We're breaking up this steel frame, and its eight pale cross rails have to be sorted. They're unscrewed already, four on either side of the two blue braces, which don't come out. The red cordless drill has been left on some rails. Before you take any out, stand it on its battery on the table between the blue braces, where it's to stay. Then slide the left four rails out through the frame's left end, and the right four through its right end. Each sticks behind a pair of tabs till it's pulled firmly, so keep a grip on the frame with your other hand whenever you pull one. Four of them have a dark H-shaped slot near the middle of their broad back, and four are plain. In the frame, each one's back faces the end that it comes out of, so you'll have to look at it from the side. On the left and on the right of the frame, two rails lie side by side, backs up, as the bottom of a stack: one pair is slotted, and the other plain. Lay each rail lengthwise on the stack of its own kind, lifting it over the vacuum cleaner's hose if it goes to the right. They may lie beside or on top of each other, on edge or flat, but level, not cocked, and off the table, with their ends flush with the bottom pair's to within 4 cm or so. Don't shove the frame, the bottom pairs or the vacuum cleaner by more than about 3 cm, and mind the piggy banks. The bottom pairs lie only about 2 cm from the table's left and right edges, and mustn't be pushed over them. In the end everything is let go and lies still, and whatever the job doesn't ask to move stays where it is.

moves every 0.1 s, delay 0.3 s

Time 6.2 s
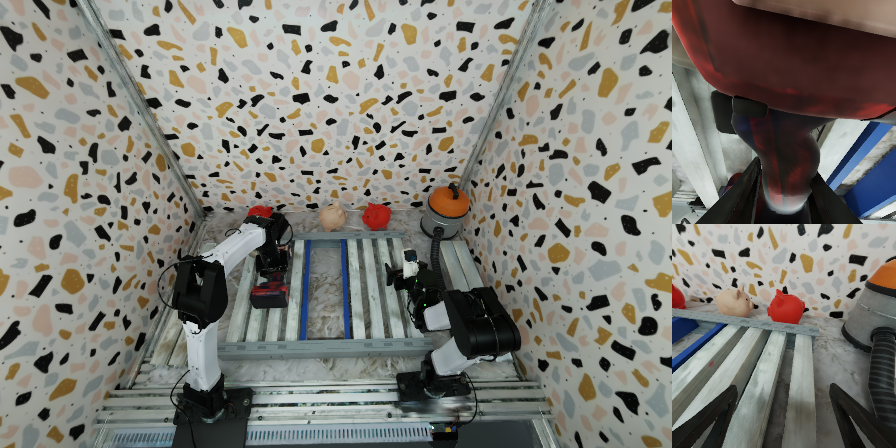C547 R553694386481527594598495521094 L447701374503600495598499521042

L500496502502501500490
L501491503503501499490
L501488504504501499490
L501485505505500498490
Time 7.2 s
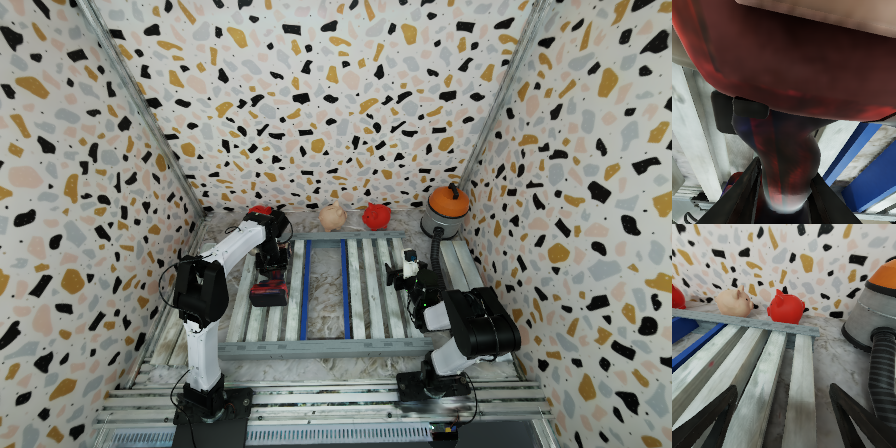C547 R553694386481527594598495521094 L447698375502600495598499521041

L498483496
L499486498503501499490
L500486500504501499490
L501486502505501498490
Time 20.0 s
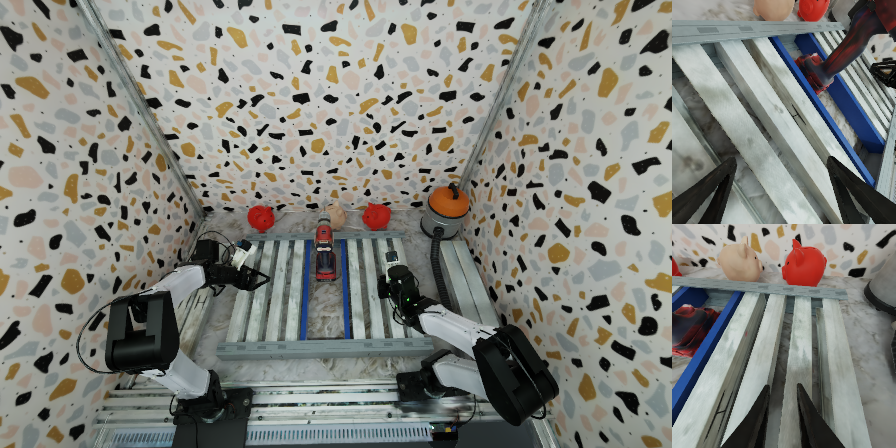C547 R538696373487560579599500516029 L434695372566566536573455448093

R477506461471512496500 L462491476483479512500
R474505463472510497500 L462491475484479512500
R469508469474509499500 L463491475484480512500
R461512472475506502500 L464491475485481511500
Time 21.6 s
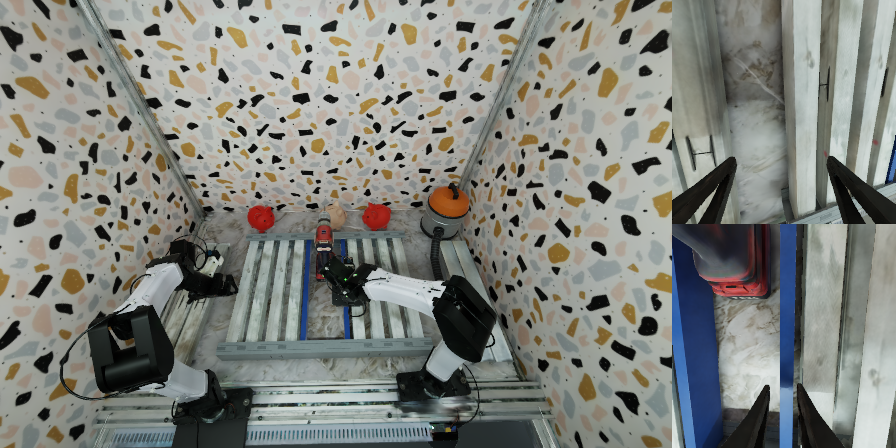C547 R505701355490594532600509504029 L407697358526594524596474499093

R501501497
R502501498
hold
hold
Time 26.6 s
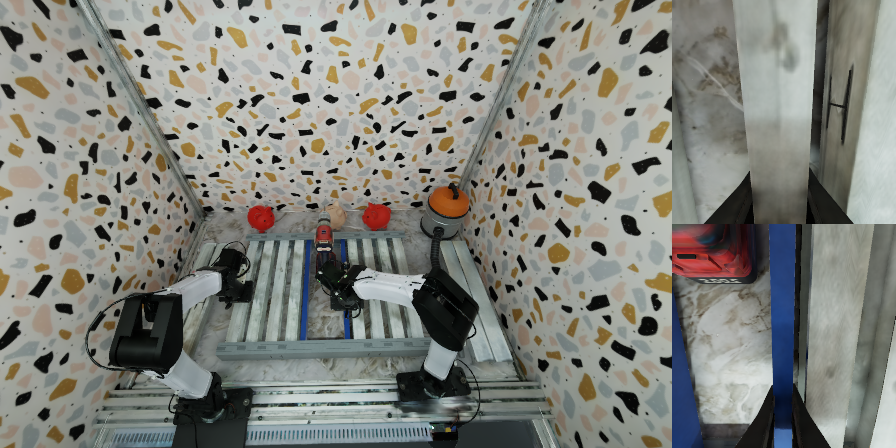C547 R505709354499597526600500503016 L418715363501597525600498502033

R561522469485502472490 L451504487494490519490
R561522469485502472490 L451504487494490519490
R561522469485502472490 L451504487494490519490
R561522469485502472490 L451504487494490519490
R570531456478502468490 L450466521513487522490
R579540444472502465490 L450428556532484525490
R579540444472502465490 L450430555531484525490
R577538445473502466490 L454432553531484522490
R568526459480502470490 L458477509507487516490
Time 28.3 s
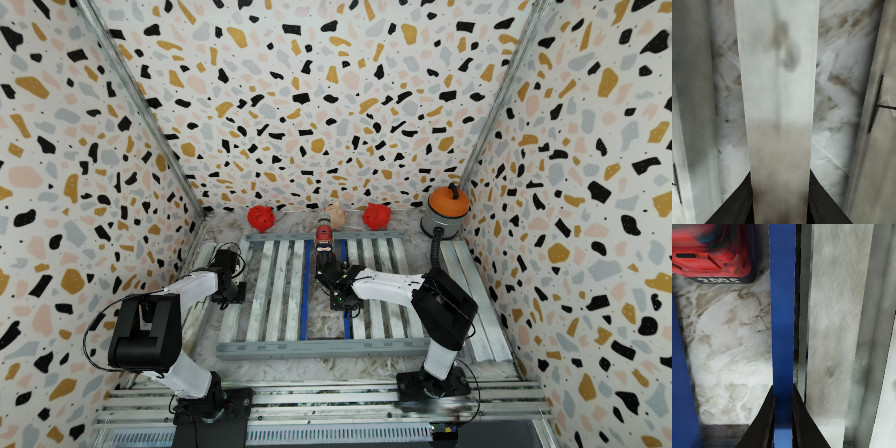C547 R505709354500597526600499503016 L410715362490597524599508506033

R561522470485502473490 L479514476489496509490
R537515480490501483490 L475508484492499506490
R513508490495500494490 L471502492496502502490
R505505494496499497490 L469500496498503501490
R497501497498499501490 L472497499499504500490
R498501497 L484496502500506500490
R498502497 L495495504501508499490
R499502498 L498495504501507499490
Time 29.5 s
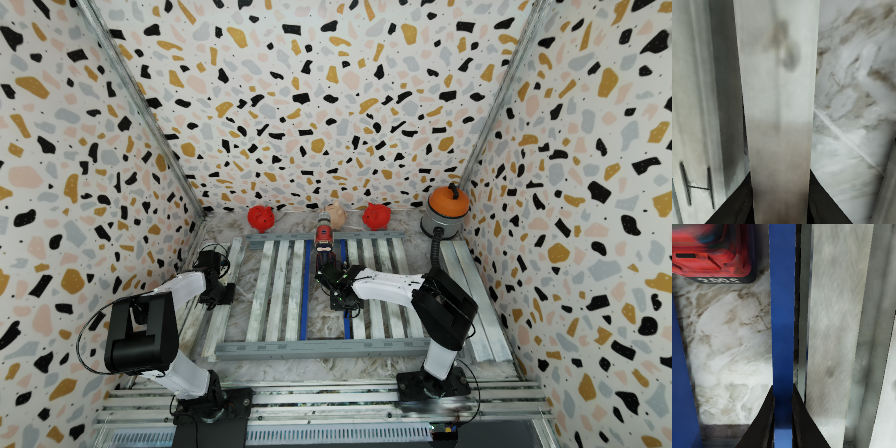C547 R505709354500597526600499503016 L401716361492597523600507505033

R499502497 L500494506
R499502498 L500494506
R499502498 L500495505
R499502498 L499495505
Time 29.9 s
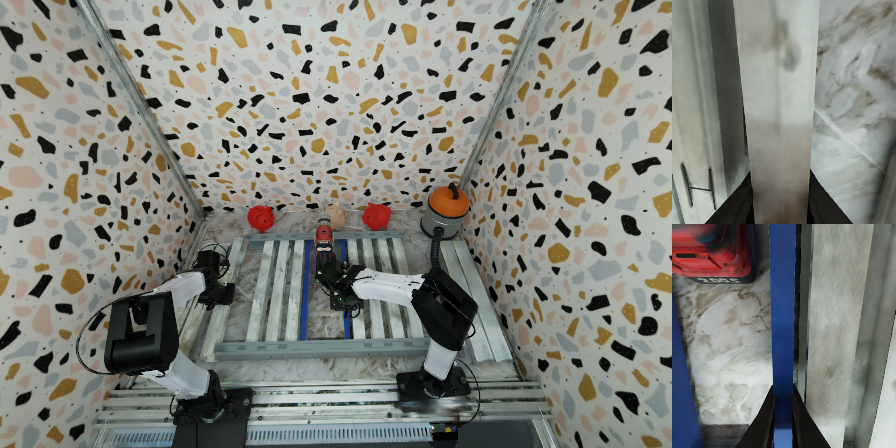C547 R505709354500597526600499503016 L401716361493597523600507503033

R499502497 L499496505
R499502498 L498497504
R499502498 L499498503
R499502498 L499499502
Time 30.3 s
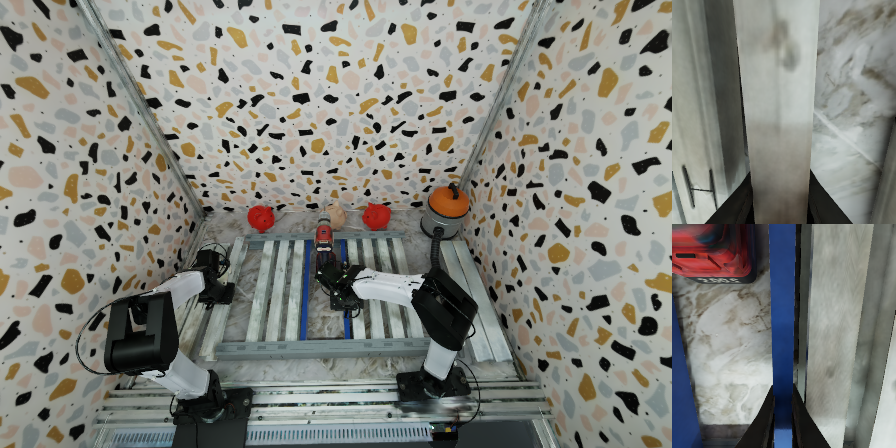C547 R505709354500597526600499503016 L401715361494597523600506501033

R499502498
R499502498
R499502498
R499502497
R499502497
R499502497
R490464491498499501540 L499476500
R481426484498499501540 L499453498
R482416484497498507540 L504436487496499497490
R499426485495498512540 L510431474491499494490
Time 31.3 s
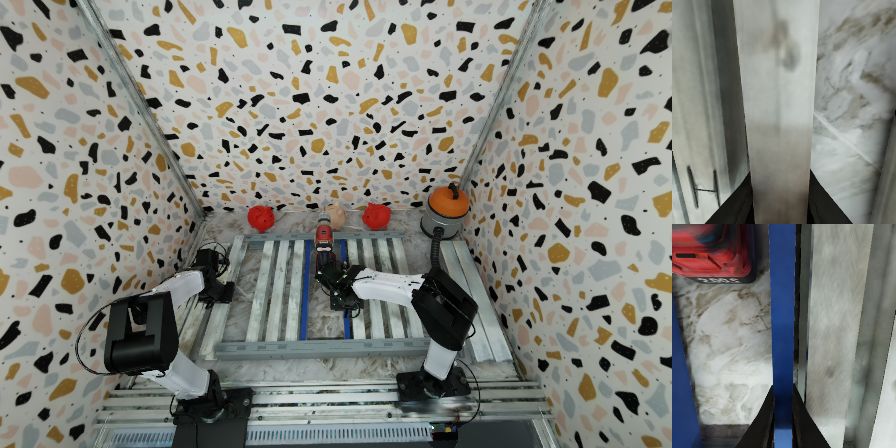C547 R505709354500597526600499503020 L401714362494597524600506501033

R515448488494498517535 L525441469490499486490
R516457494494498522516 L537452468489499480490
R510460498496496526500 L548461472491499474490
R505460498498494528500 L554463478494499471490
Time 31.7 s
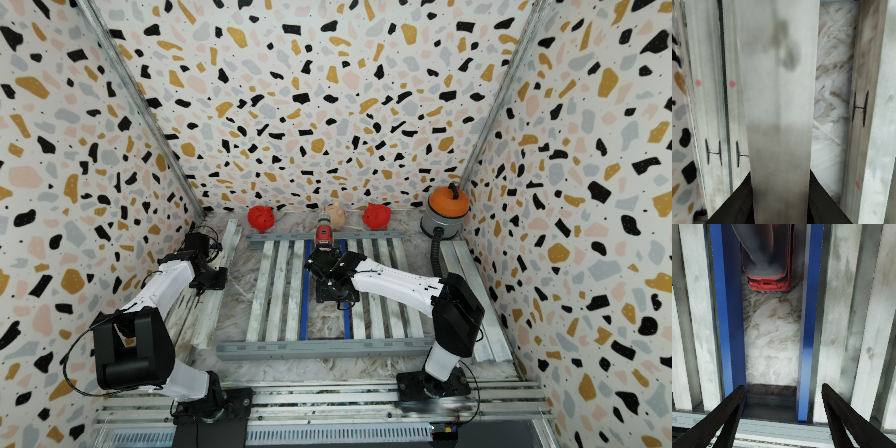C547 R498688351491596525600508506086 L401693365495596529600505502033

R501458500499493530500 L558464482496500469490
R499456501501493531500 L559463483496500469490
R498454502502493532500 L559461485497500469490
R498453501502492532500 L558460486497500468490
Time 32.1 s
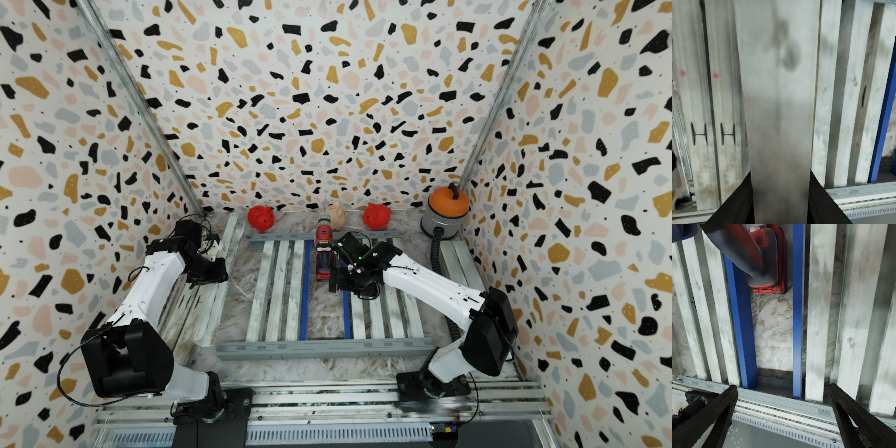C547 R506678352472594521596528501093 L411680361515595526599484503033

R498451502503492533500 L558459486498500468490
R498450502504492533500 L557458488498500467490
R496449502506493533500 L558456489499500467490
R495447503507493533500 L558454491499500467490
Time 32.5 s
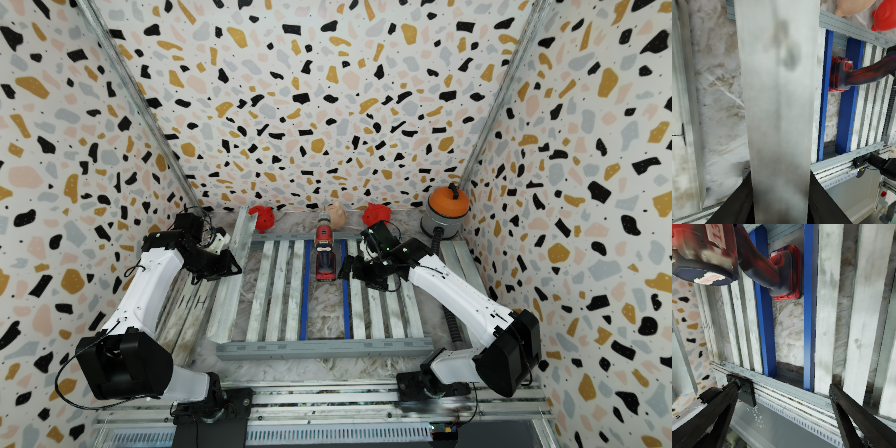C547 R510668354450584520586551498093 L426669360539588527591459503033

R492446506508493533500 L558454495501500467490
R490446509509494534500 L559453499503500467490
R486447510509495534500 L560455502504500466490
R484447510510496534500 L561459502504501466490
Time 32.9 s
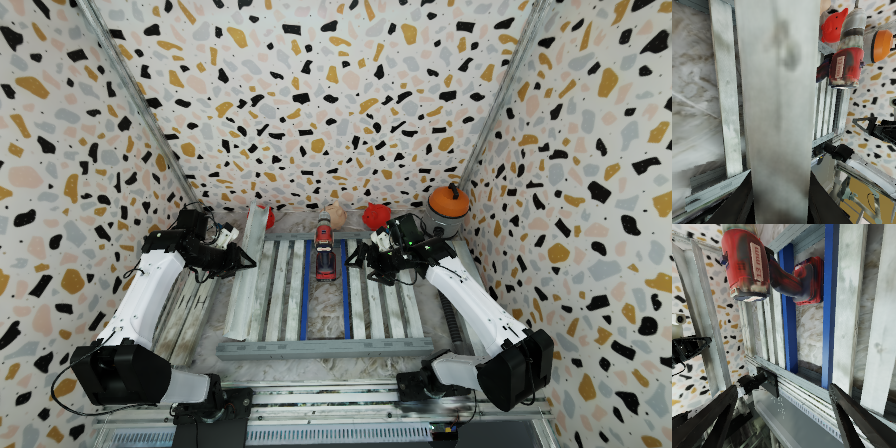C547 R513659358430568521569572496093 L440658359561574528576436505033

R480445512511496534500 L561464502504502466490
R477444513512497533500 L561465503505502466490
R473447511513497532500 L560466502506502467490
R471449509513496531500 L558466501507502467490
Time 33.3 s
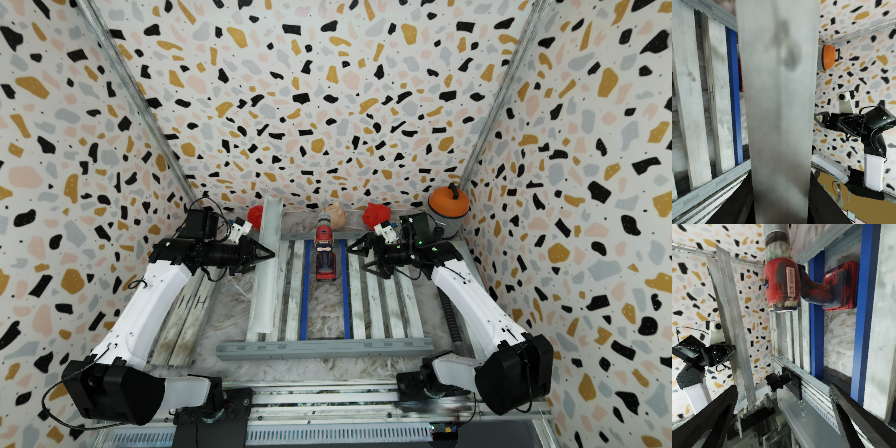C547 R511652362415547523547588495093 L457648359578554532556417504033

R470456505512495529500 L554469499507503469490
R470461505511495527500 L551472498507503471490
R475469503509495522500 L543477498507502476490
R480473501508496518500 L537484499506501480490
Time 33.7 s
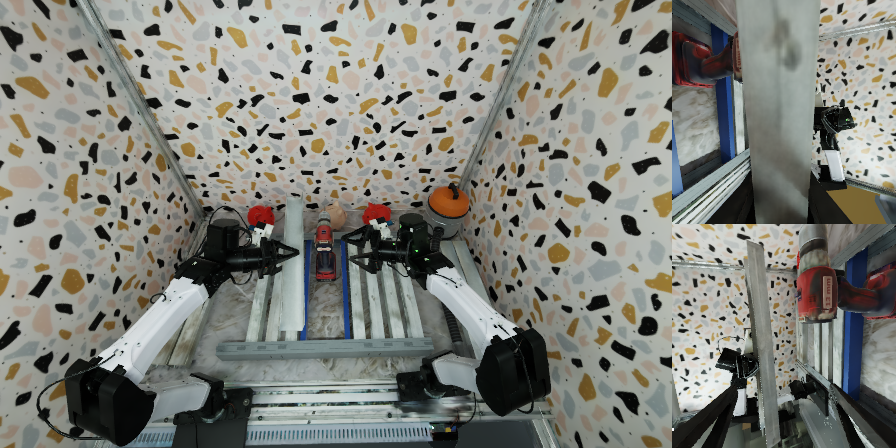C547 R504647367407524527523597495093 L475646359590531532532405504033

R487476500508497513500 L526494500504501487490
R491481498508498509500 L518501499502501492490
R495482497508498506500 L510498499503501495490
R498483497508499505500 L506496499504500496490
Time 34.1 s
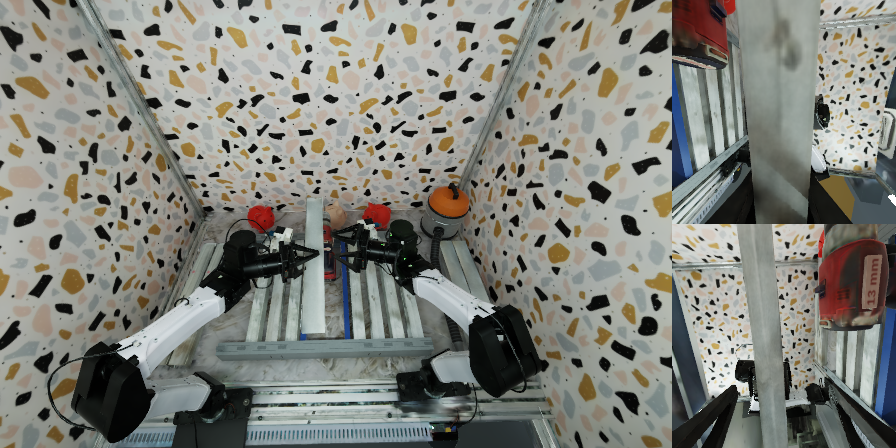C547 R496647369403508523507600494093 L488644357595513529513401503033

R499483497508499504500 L505496499504500497490
R500484497508499503500 L505497499503500497490
R500485497507499503500 L504499498503501498490
R500486497507499503500 L504499498503501498490
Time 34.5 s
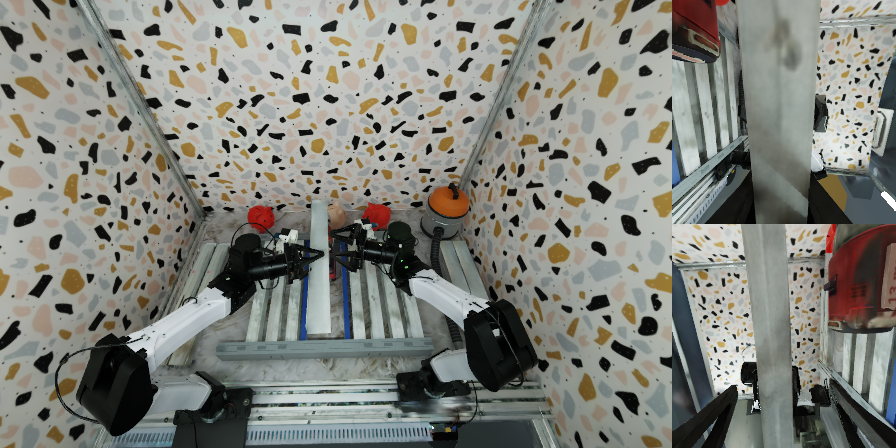C547 R494646369403505523503600494093 L490644357595510528509400504033

R500487497507499503500 L504500499503501498490
R500489497505499502500 L503499499
R500493497503499501500
R500495497 L500498500
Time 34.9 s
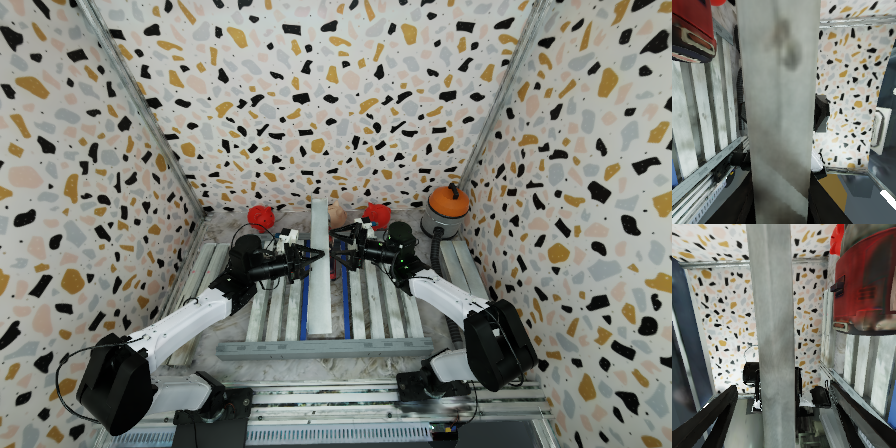C547 R494644369403503523502600497093 L491644357596508528508400502033

R500496497
R500496498
R500496498
R500497499
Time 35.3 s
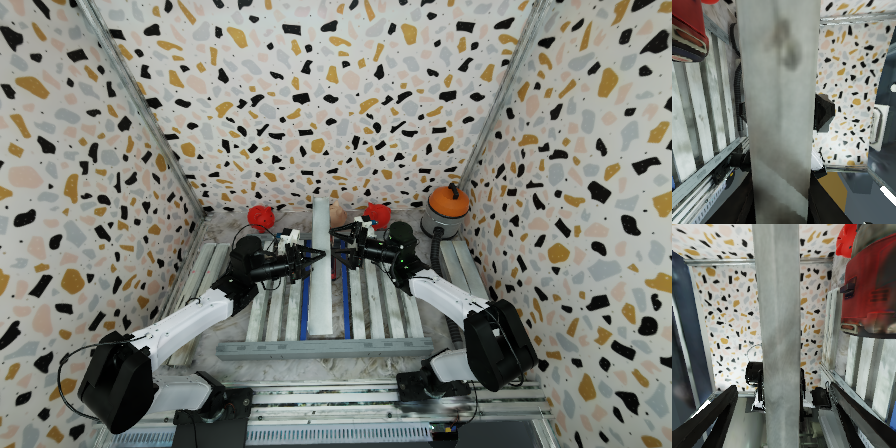C547 R494643369403501523501600499093 L492644356596506528506400500033

R500498499
hold
hold
hold
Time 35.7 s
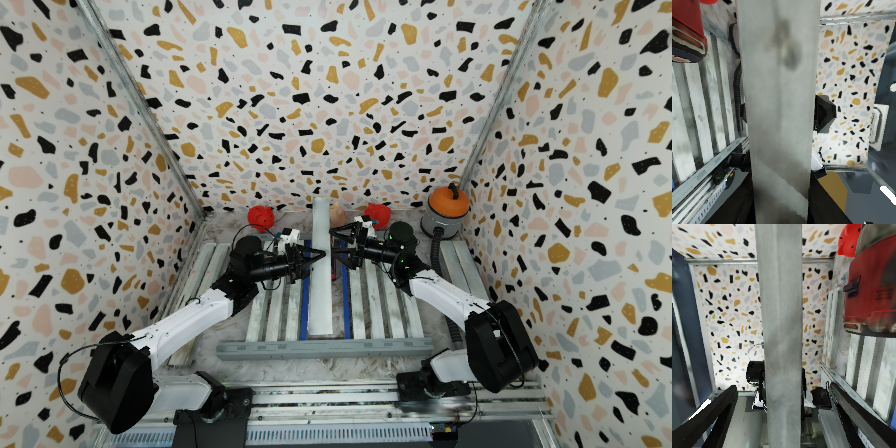C547 R494642369403501523501600500093 L492644356596506528506400500033

hold
R486500500500500500460
R471499500500500500460
R474499501500500500460
R486502508500502500460
R497505512499504500460
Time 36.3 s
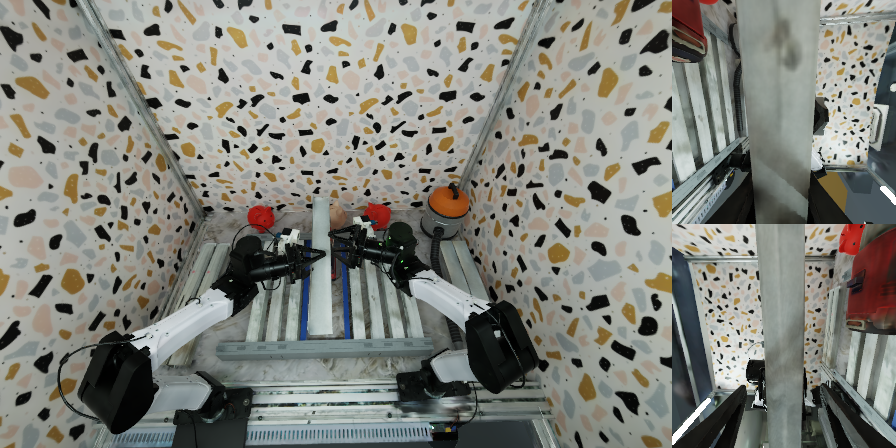C547 R492642367402500521500600500065 L492644356596506528506400500033

R500499511501504501466
R500498511501504501466
R501497511500504502466
R501497511501504502490
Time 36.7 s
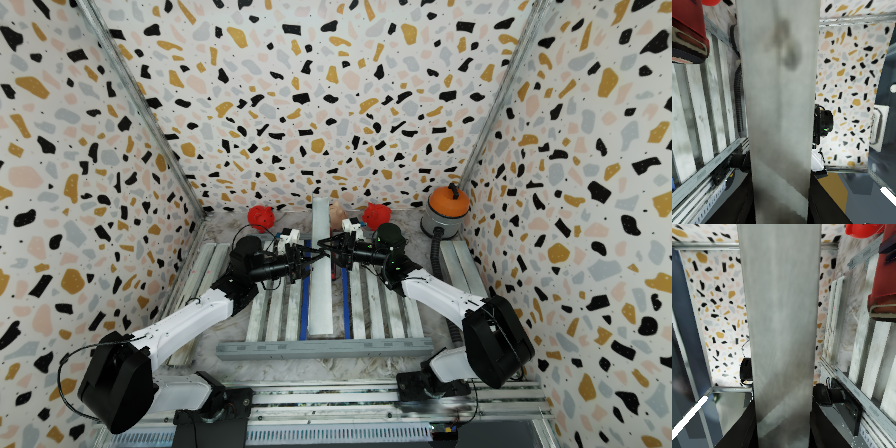C547 R486643365402502518502600500035 L492644357596506528507400500033

R501495510501504502490 L500498499
R501494509501504502490 L501497499
R502494508501504502490 L501497498
R502494508501504502490 L501497498
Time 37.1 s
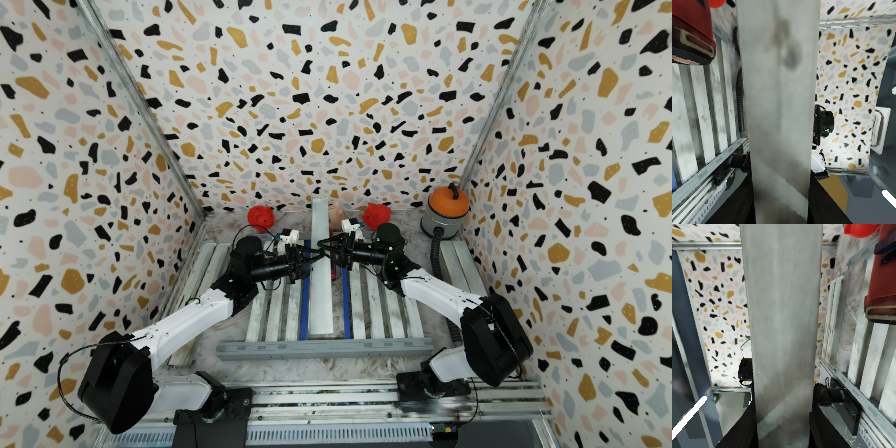C547 R486644366402502517502600500034 L491645357595508529507400502033

R502494507501504501490 L502497497
R502494507501504501490 L502497497
R503494507501504501490 L502497497
R503495506501504501490 L502497497
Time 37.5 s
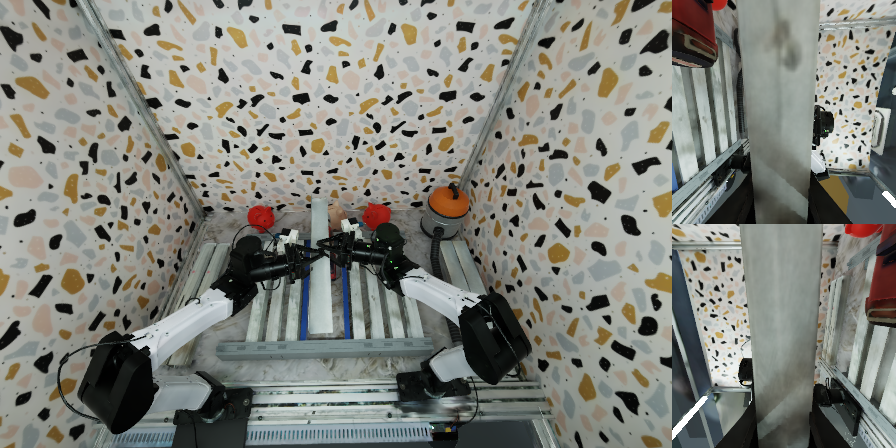C547 R486644366402502517502600500034 L491645357595508530508400501033

R502495506501504501490 L502498497
R502496506500504501490 L502498497
R502495506500504501490 L502498497500502500535
R502496506501504501490 L502498497500502500535
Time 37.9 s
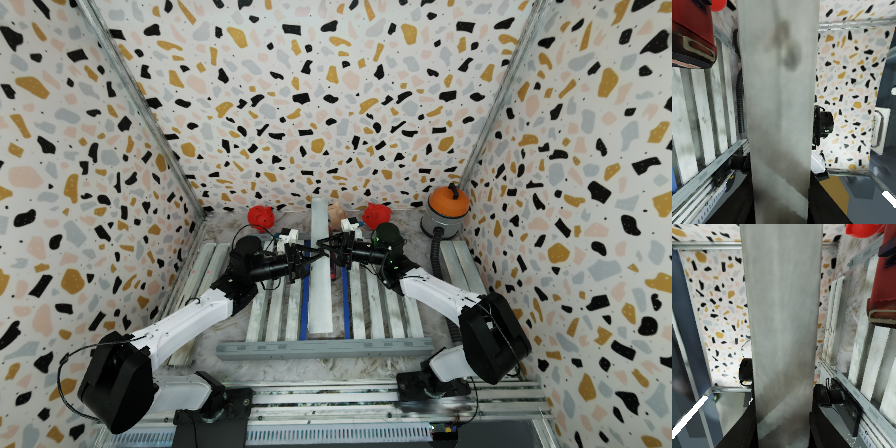C547 R486643366402502517502600500034 L491644358595507530507400501033

R502496504501502501490 L502499496499502500530
R497502488501493499490 L500504499498500502500
R502514479498487495490 L489511498496500504500
R511522479496486493490 L480518495494500506500
R523528478494487485490 L468524490493500514500
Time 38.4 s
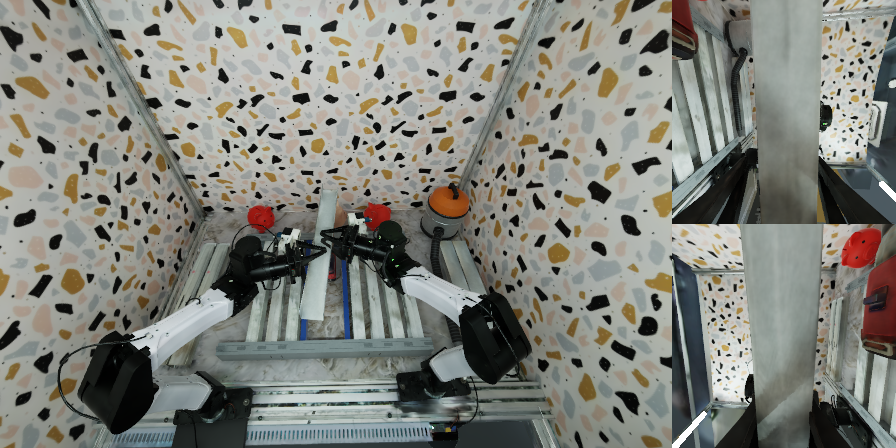C547 R488641373405499530499600501034 L492643356596505526505400498066

R529532475494486477490 L457532487492499521500
R531524469495485474490 L453533485492500525500
R531513466498483475490 L451529484493500527500
R533511463498482476490 L451529484495501528500
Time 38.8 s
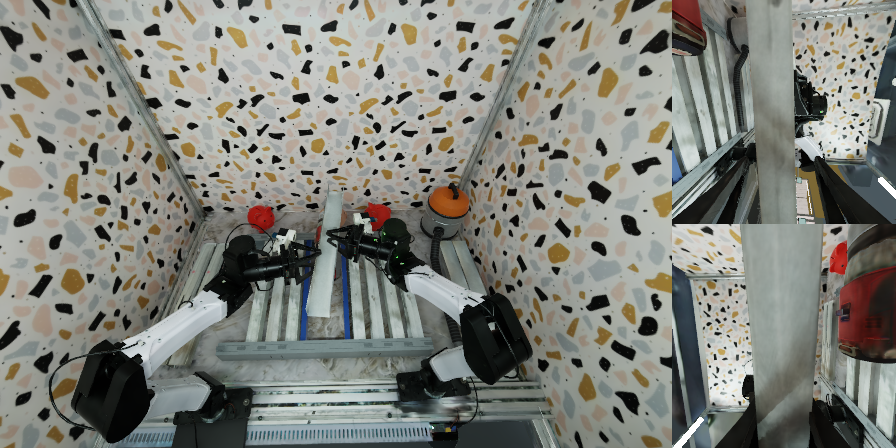C547 R494645375405507532506600497034 L487643353597509524509400499066

R534516461496482477490 L450532483495501529500
R538520462494482477490 L451539486495501530500
R540521463494481478490 L453542489495500531500
R546525471493482479490 L455549494494499532500
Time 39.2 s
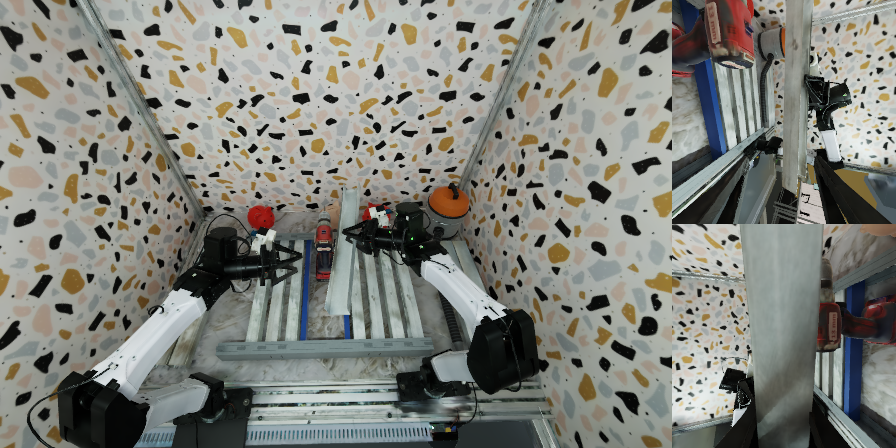C547 R506645377411530534532595499034 L473644352592528527530405498066

R550530477492483481490 L456553497493499533500
R553533481491485482490 L456554498493498533500
R552531483491486484490 L455552499494498533500
R550527482492486485490 L454550498494498533500
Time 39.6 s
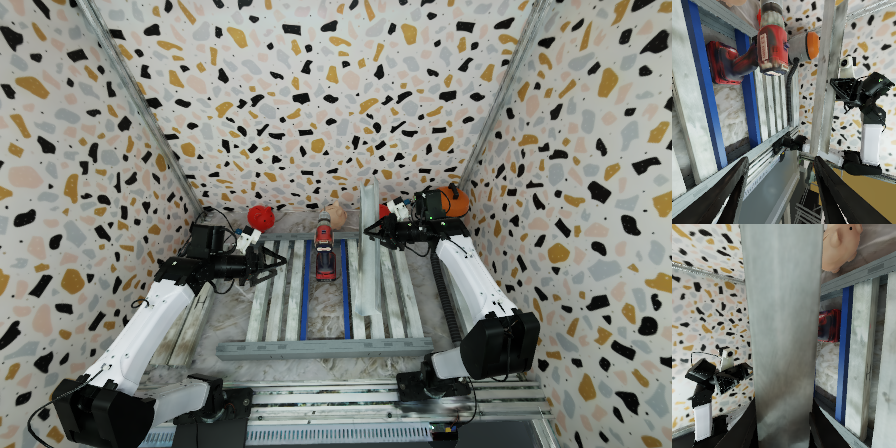C547 R524647379422552533556582503034 L461650353582549529552415496066

R549524483493487486490 L454548499494498533500
R548523482493488487490 L453547499494498533500
R548523482493489488490 L452546499494498534500
R547523478493490488490 L452546501495497534500
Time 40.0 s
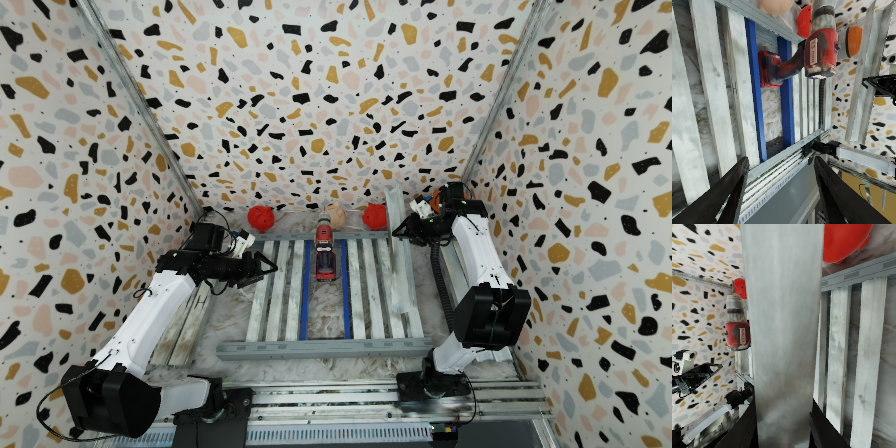C547 R547656385439572532577564502034 L451662355566569531573431497066

R546523474493490488490 L452547502496496533500
R545523460493490489490 L456551508498494532500
R546523449493490489490 L460553513500493531500
R546525443493491489490 L472555519503493529500
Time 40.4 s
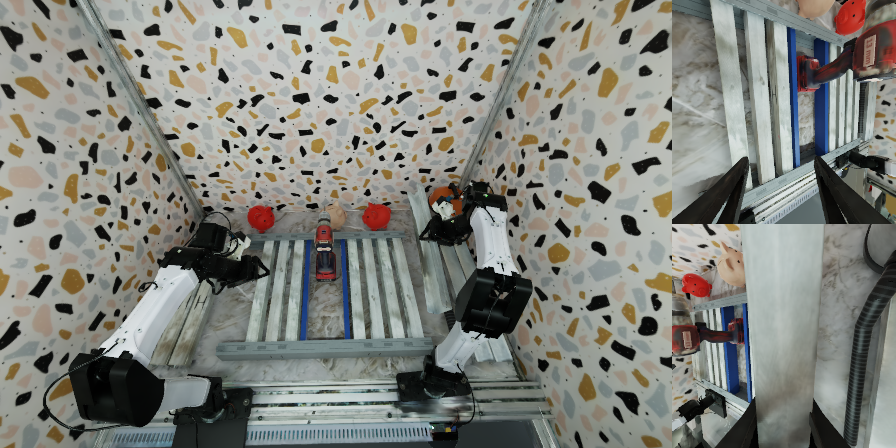C547 R571663387459586531590543502034 L441671359545583534588453498066

R543524440494492489490 L483555523506494526500
R540518454497492489490 L492551518505495521500
R542518468498494488490 L494545514504495517500
R540519480499493489490 L493535505501496513500
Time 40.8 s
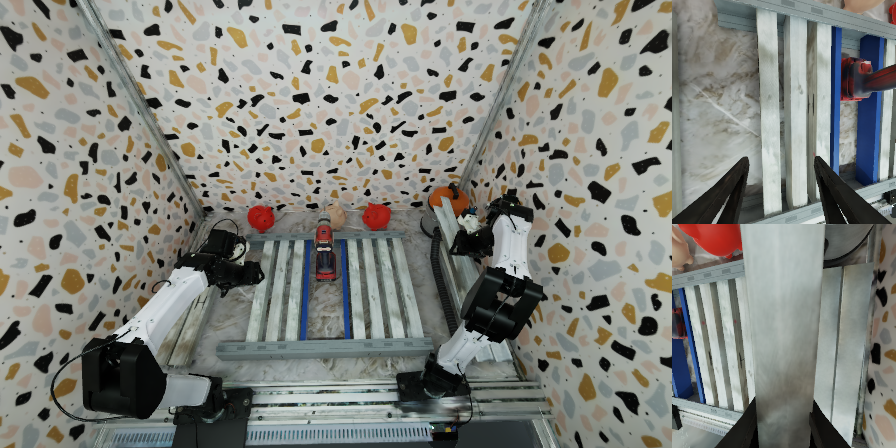C547 R595671377480594527598521500034 L434685364523589539597475500066

R537523485499493490490 L492529497497496511500
R527531489499493494490 L489522493495496509500
R518539493499494498490 L487518490494496508500
R501550499499493504490 L486517488494496507500
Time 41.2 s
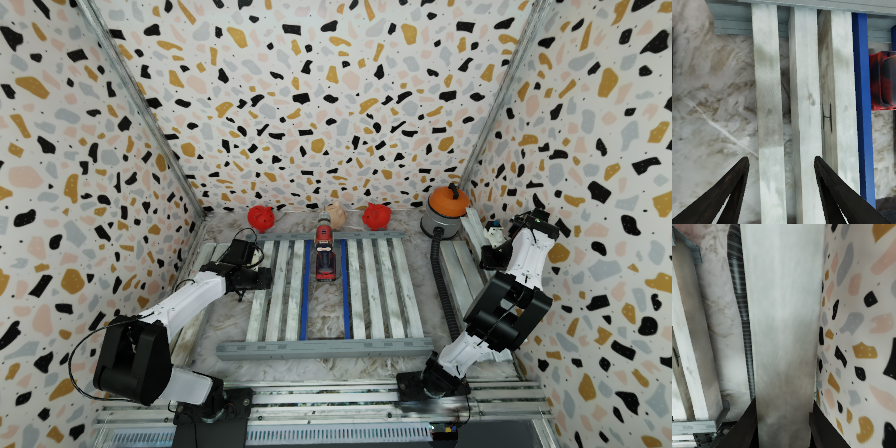C547 R618675369504596527600497497034 L436696369513589544599487498066

R490556502499493508490 L486517487493497507500
R479558504499493511490 L486517486493497507500
R474557504499493512490 L486516486493497507500
R471550501499493513490 L488515487493497506500
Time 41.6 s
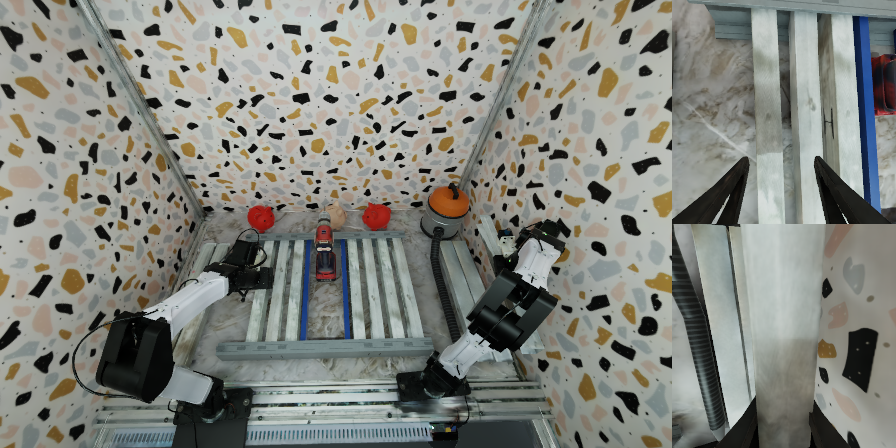C547 R631684367518595527598483495034 L437697370511588546599488499066

R469544497499493514490 L491511489494498504500
R467534495498493514490 L494507493495499503500
R465528493498493515490 L497503495497500501500
R465522493498493515490 L499502497
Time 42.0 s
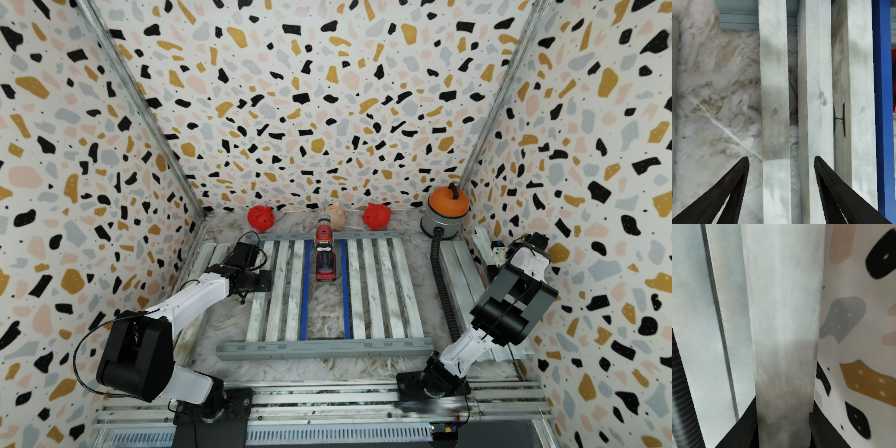C547 R632698367518595525598483495034 L435700368507590543600492501066

R465519493498493515490
R465518493498493515490
R465518493497493516490 L501499501
R464518492497493516490 L501499501
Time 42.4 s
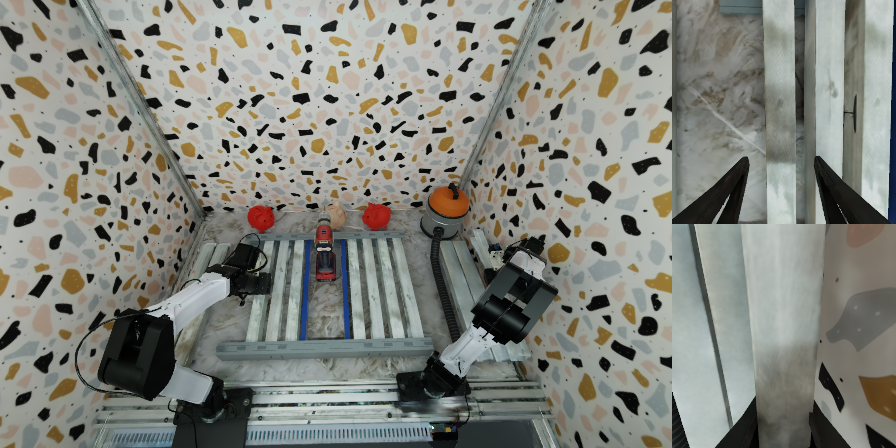C547 R632702367518595525598482495034 L434701366505592540600494502066

R466516493498494515490 L501499501
R470510496499495513490 L501498501
R477505500501497511490
R478504501502497510490
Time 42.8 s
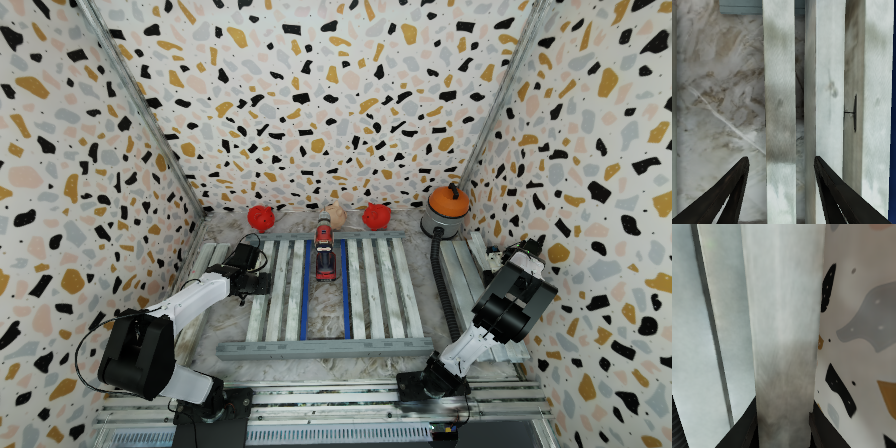C547 R630704366515596523599485497034 L434701366505592540600494502066

R481504500501497509490
R484504500501498508490
R487503499500499507490
R490503499500500505490
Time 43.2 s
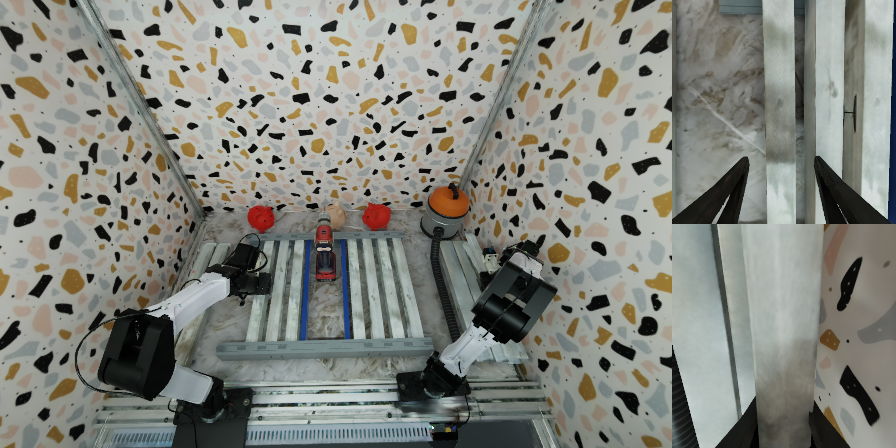C547 R627705366511597524599489500034 L434701366505592540600494502066

R494502499
R498502498
R499502498
R499502498
